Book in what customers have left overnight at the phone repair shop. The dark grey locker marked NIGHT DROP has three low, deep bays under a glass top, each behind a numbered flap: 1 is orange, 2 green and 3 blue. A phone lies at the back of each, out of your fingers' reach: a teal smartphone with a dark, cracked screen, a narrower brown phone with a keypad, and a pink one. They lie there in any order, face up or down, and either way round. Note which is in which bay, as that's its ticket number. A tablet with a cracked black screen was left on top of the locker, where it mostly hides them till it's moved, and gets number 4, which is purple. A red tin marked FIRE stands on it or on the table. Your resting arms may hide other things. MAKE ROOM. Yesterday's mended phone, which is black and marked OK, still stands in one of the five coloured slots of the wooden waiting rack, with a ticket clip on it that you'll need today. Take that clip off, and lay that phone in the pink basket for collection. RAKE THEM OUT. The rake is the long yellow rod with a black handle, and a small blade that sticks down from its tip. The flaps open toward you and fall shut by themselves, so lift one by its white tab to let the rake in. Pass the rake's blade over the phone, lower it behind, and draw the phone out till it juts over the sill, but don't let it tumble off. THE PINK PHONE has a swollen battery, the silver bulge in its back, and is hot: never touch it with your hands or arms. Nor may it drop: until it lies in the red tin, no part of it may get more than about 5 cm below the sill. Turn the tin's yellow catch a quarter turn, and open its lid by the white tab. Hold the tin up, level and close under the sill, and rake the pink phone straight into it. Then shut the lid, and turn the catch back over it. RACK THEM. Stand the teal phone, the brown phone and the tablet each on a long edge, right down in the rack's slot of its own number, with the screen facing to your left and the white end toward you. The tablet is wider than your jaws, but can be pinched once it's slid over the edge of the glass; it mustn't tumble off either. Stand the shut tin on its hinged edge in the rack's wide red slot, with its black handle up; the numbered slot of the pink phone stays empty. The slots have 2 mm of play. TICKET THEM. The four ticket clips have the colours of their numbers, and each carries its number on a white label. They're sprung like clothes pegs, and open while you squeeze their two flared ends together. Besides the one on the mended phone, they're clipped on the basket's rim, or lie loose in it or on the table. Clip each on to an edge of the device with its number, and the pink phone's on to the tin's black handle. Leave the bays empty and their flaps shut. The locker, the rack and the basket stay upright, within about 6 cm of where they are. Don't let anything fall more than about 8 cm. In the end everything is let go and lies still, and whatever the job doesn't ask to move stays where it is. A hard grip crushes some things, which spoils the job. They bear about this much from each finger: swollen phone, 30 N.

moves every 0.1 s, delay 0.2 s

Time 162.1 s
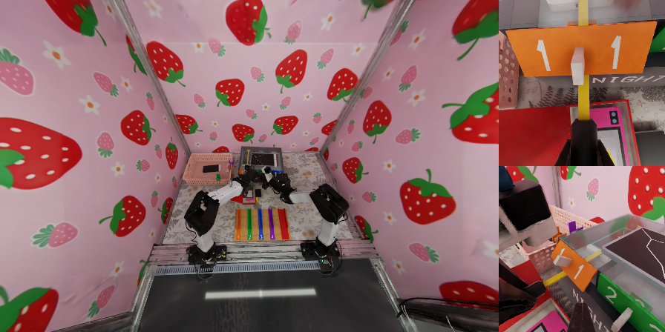C551 R517687387426516566567501575000 L498699380500580560599507491020

L501490508505499498490
L502490508505499498490
L501491508505499498490
L502491507505499498490
L501491507505499498490
L502491507505499498490
L502492506504499498490
L500495502
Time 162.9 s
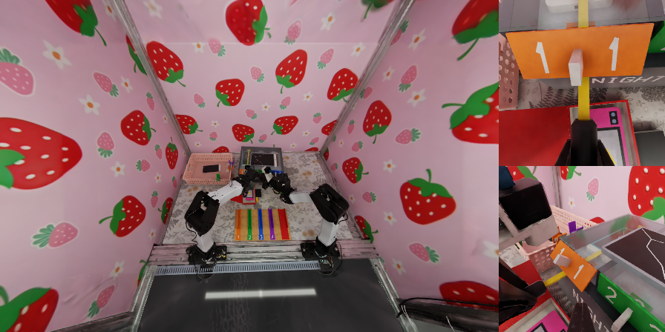C551 R517687387426516566567501575000 L498698381500578562599507492020

L499496501
L499496501
L499496501
L500496501
L500496501
L500496501
L499497501
L500497501
L500497501
L500497501
L499495501
L499493501502500498490
L499491501502500497490
L499489501503500497490
L499488500503500496490
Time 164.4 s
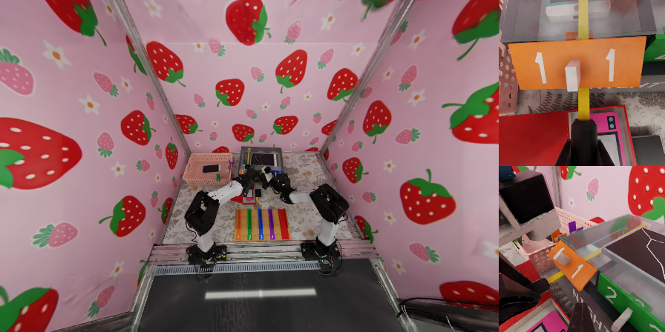C551 R517687387426516566567501575000 L498698381500578563599506492020

L498489501503499496490
L497491501503499496490
L497492501502499496490
L496493501502499496490
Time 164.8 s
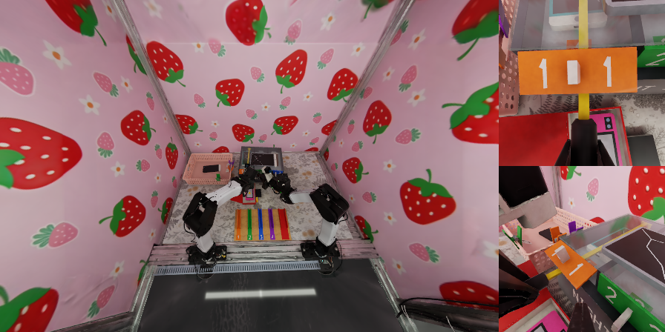C551 R517687387426516566567501575000 L498695381503576564600504491020

L496494501502499496490
L496497501502499497490
L496499500502499498490
L496501500
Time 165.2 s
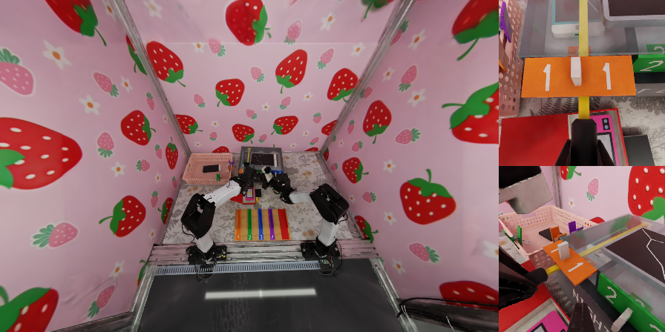C551 R517687387426516566567501575000 L498692381505575565600501491020

L496501500
L496501500
L496501500
L496501500
